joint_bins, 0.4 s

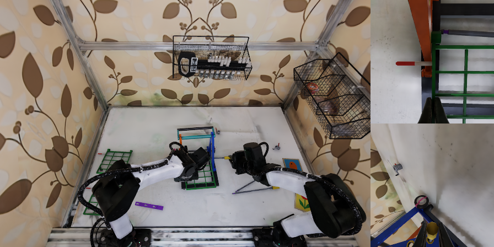R joints 21 83 32 8 -5 101, 333 -158 66, 64 35 -68, -71 -6 -70, 14. L joints -53 98 66 -48 -16 -56, 244 67 74, 31 3 -95, 9 -100 -1, 4. Camera -130 63 898, 63 0 -77, 0 -100 0

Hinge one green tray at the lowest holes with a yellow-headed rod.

128 125 125 127 135 129 0 128 128 128 128 128 128 0
